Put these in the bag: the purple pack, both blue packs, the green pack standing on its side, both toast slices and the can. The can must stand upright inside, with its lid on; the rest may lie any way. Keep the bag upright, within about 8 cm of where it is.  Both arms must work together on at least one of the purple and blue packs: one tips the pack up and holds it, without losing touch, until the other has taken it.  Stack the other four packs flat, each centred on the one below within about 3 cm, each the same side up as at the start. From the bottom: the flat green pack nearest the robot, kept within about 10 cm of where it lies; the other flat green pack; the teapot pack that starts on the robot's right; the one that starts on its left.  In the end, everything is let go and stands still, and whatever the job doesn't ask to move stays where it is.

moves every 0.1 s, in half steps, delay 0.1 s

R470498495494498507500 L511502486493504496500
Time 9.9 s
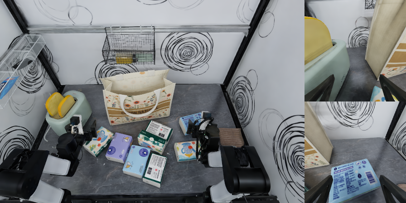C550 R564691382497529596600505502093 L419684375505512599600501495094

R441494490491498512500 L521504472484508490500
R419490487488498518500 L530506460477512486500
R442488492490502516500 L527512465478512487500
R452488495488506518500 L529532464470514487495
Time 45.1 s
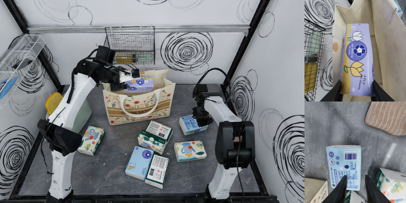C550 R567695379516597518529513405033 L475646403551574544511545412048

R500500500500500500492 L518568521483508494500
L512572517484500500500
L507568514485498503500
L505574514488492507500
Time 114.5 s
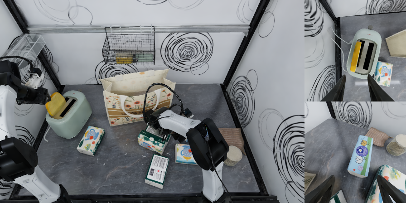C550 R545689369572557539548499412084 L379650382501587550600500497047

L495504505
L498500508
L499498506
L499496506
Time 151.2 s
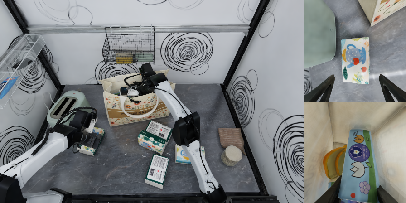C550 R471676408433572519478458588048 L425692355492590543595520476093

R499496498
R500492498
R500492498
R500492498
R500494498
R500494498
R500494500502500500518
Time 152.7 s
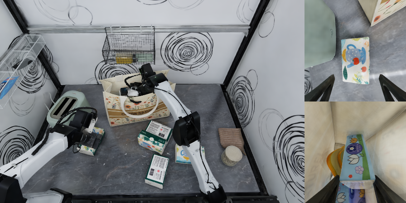C550 R471676406432572516478459589065 L425692355492590543595520476093

R528410505492500541500
R533412510496494544500
R531422509500486543500
R526434502511482531500
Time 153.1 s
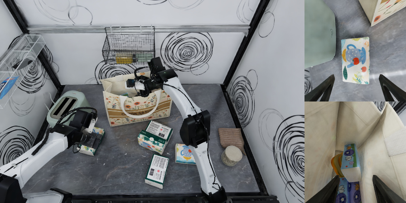C550 R476661406421559515485457589065 L425692355492590543595520476093

R521436497524478522500
R516446493535482506500
R514452495545484494500
R514460495549488485500
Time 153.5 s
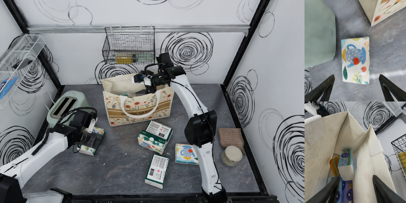C550 R480649405414549514482445581065 L425692355492590543595520476093

R516470500550492479500
R518472494548498472500
R516470485547502466500
R518470477546506464500
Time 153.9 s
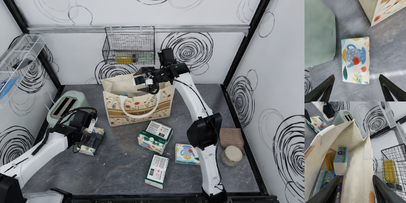C550 R482642402417551521474431567065 L425692355492590543595520476093

R520474478544508461500
R524470487544514461500
R523464497544518463500
R524456510545522467500
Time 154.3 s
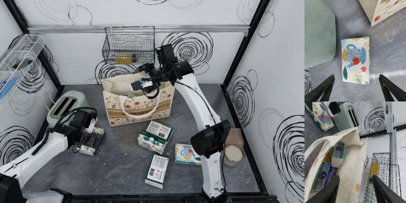C550 R484630394426556536463420547065 L425692355492590543595520476093

R524448520546524472500
R525432533550522479500
R526416539555520486500
R533440524531524499500
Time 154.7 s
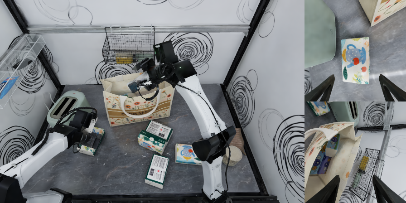C550 R485622394434555551457417535065 L425692355492590543595520476093

R537464509505528512500
R544504490484530517506
R545530484470534522506
R543556482464534522506
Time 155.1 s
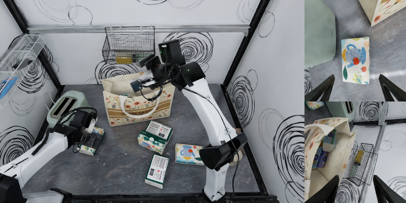C550 R491617389437552557463415536069 L425692355492590543595520476093

R545560484464534522500
R535544498475528519500
R531544497477526519500
R529548492475524521500
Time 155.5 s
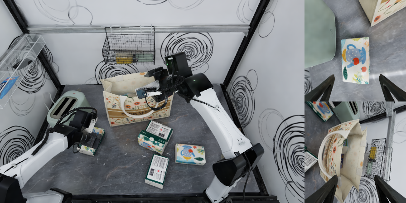C550 R498626381440558555474421556073 L425692355492590543595520476093

R527552490475522519500
R528552486475522519506
R526554484475522521506
R526556484475522519500
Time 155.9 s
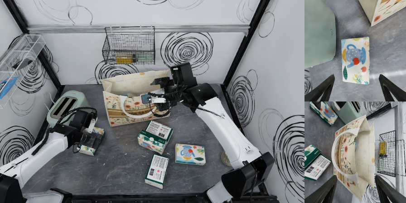C550 R503635375441562552485429568077 L425692355492590543595520476093

R526558484475522521500
R526560484473522520500
R526560484473522518500
R524562485473522518506
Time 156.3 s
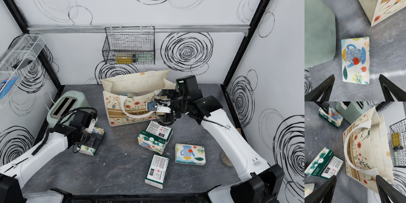C550 R509645367441565548497439579078 L425692355492590543595520476093

R523566483473522520506
R522564487473520518500
R522566485473520520500
R520566486473522520500
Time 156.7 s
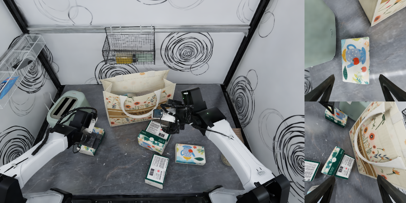C550 R514655361440567543508451587083 L425692355492590543595520476093

R520566486473520518500
R518566486473520518500
R518568486471522520500
R515566487473520518500
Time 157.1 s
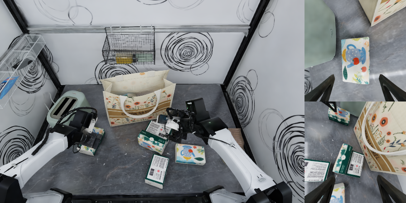C550 R518667354439569538521467592083 L425692355492590543595520476093

R513566489473520518500
R510560492475520519500
R510558494475518517500
R506542499482516514500
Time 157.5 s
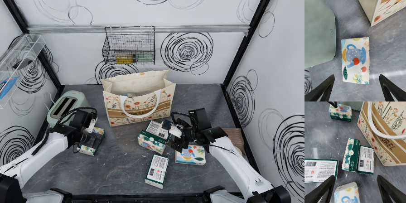C550 R520677350437570534530481594083 L425692355492590543595520476093

R501534504485514513500
R498530508487512511500
R498530510487512511500
R500530510488510509500
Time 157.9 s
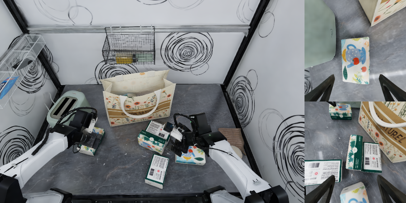C550 R521682348435569532536490593083 L425692355492590543595520476093

R500530510488510507500
R500530510488510507500
R500534508486510505500
R502534509486508505500
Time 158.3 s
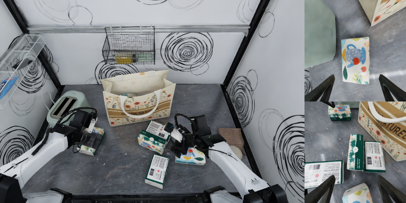C550 R521684348434568532539495592083 L425692355492590543595520476093

R502530511489508504500
R502524511491506504500
R502520511493506503500
R502518511494504501500
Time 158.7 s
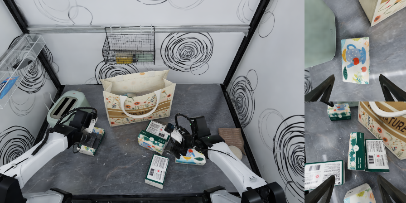C550 R520686347433568531540498592083 L425692355492590543595520476093

R502518511494504501500
R502518509494504501500
R502514509
R503508505
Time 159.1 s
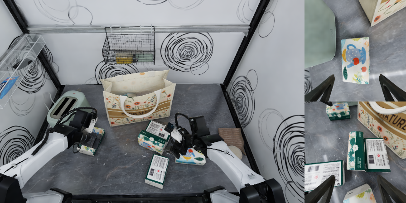C550 R521688348433568530541500591083 L425692355492590543595520476093

hold
hold
hold
hold
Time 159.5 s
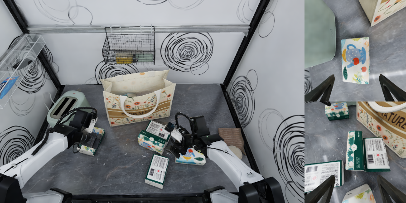C550 R521688349433568530542501591083 L425692355492590543595520476093

R485514505
R471526510500498500500
R466538513
R467538517
R472534524507502497500
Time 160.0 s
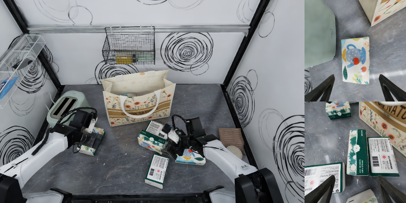C550 R517693348432568527540504591083 L425692355492590543595520476093

R473532528509504498500
R475532529509504498500
R475534527509504498500
R484520525509504498500
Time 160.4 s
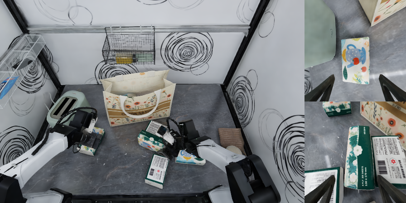C550 R513700350432568526540505592083 L425692355492590543595520476093

R491506520509504498500
R496494516509504498495
R499496512509504496495
R500498508507502496490
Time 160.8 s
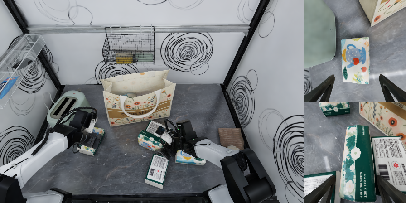C550 R511702352432568527541504591081 L425692355492590543595520476093

R501500506505502495490
R501498504505502497490
R501498504503502497490
R500498502502500499490
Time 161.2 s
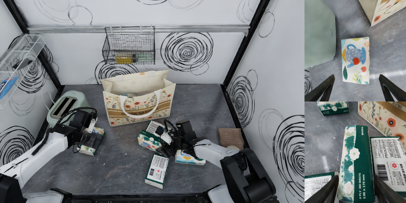C550 R511702353433568529541501591065 L425692355492590543595520476093

R500496502502500500490
R500496500500500500490
R500496500500500500490
R500496500500500500490
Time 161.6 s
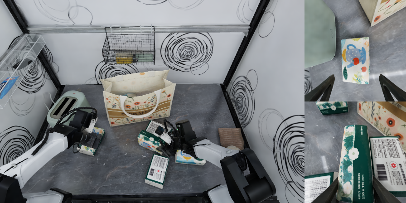C550 R511702353434569530542501591053 L425692355492590543595520476093

R500496500500500500490
R500496500500500500490
R498496500500500502490
R498498501500500502495
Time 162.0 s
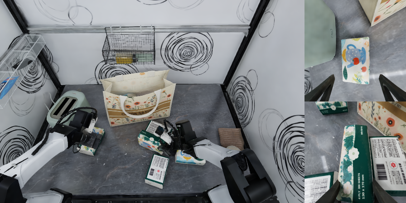C550 R511702353434569530542501591047 L425692355492590543595520476093

R498498501500500502495
R500472498501500502495
R501444494502498500505
R505402489
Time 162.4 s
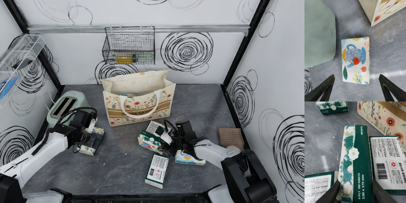C550 R512701352434569530542501591047 L425692355492590543595520476093

R506368491
R505358489511492496500
R504366482516484492500
R503378480522480487500
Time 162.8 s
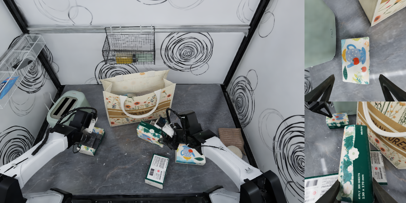C550 R511675352432564535540493591047 L425692355492590543595520476093

R500382482525476483500
R497376487529476482500
R494372490533476483500
R493372496535476484500
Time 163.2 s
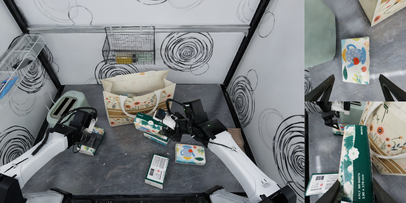C550 R510652351431562538530476593047 L425692355492590543595520476093

R491376504535478484500
R488384524535480482500
R484390539538482480500
R480404565539486476500
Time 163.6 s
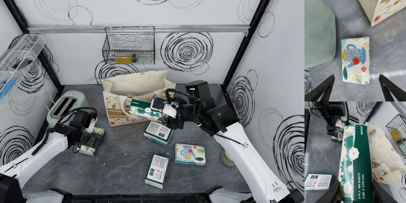C550 R507629354430557543519456588047 L425692355492590543595520476093

R475416587541490475500
R475444595537494474500
R480468594533496473500
R483478589531498474500
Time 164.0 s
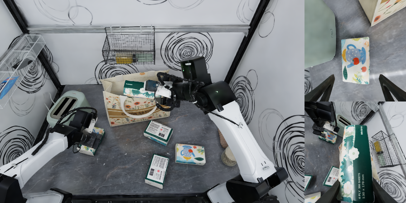C550 R503616366433555550511440580047 L425692355492590543595520476093

R489484565523498481500
R486486569525498481500
R485490572525498481500
R481488582529498480500
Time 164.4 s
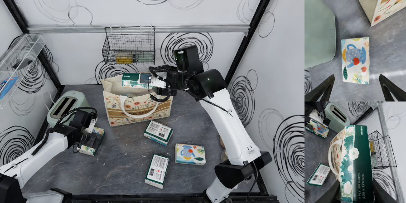C550 R501613376438555556504431573047 L425692355492590543595520476093

R482496574525500483500
R485502564521500482500
R485500554520500484500
R487498548520500486500
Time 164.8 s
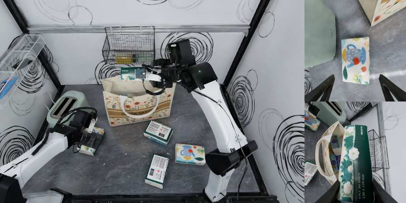C550 R499613386442555561498425566047 L425692355492590543595520476093

R488504542515500487500
R488502540515500489500
R489502538514500491500
R490504535512500491500
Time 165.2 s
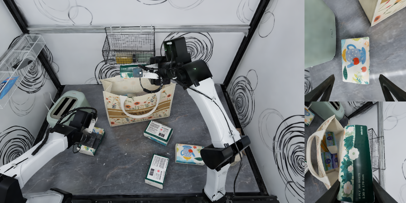C550 R497614390445554563493422562047 L425692355492590543595520476093

R490502535512500491500
R489498537514500493500
R491502531510500494500
R492502525507500496500
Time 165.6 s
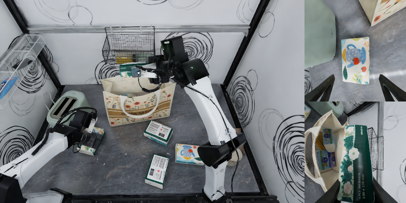C550 R497614393447554565490420559047 L425692355492590543595520476093

R493500521507500497500
R494502517507500497500
R494502515505500497500
R494502515
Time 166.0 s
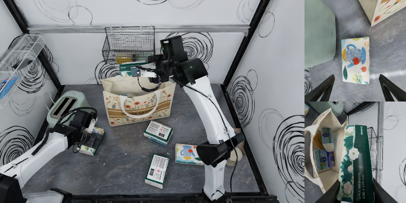C550 R496614394447554566490419558047 L425692355492590543595520476093

R494502515
R495502511
R499498506
R499492504
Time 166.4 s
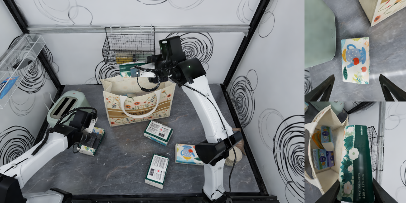C550 R496615396448554566488419558047 L425692355492590543595520476093

R500492502
R500494502
R500496502
hold
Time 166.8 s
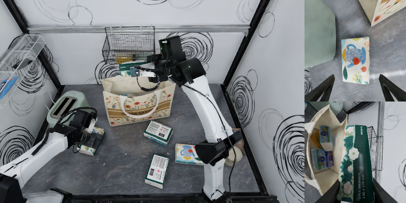C550 R496614396448553566489418557047 L425692355492590543595520476093

hold
hold
hold
hold
hold
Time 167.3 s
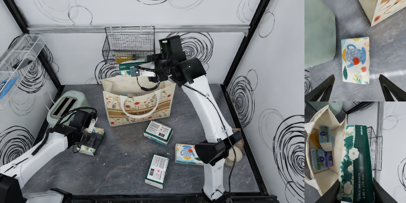C550 R496614396448553567489418556047 L425692355492590543595520476093

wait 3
R493526484489494495500
R487554468478488491500
R486560464476488490500
R477576482473482494500
R472590504472478497500
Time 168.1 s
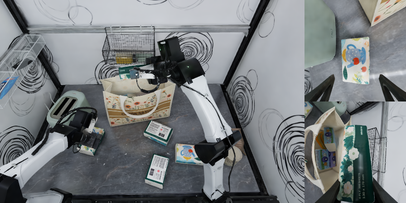C550 R495618394447557563485421560047 L425692355492590543595520476093

R476582513475480500500
R476586523476476505500
R476580531479474509500
R477562529485474513500
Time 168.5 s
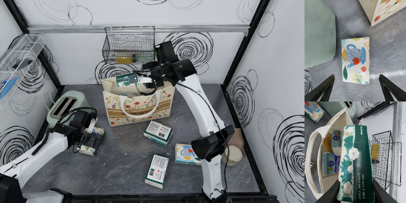C550 R490631398441564550479429567047 L425692355492590543595520476093

R470564532485472519500
R465560533484470525500
R468546523486472523500
R468556523479476526500
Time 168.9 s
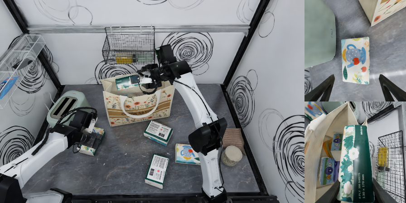C550 R487640404433562540478431569047 L425692355492590543595520476093

R466558521475478529500
R473534510482482524500
R474534506478488522500
R476534498475492519500
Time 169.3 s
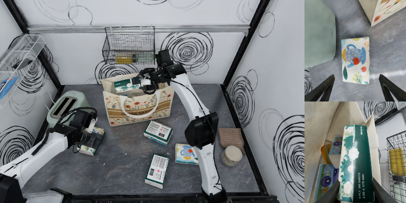C550 R483652410424559529479436574048 L425692355492590543595520476093

R479524495477494517500
R475528494484496508500
R471526493491496502500
R471526493494496499500
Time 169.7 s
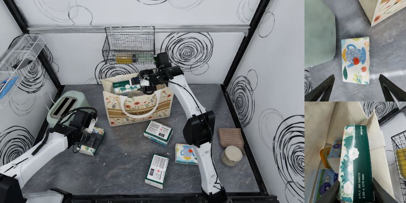C550 R480655411422557526481439577048 L425692355492590543595520476093

R476520490494496499500
R480520491497498497500
R485520494
R488522497497500495500
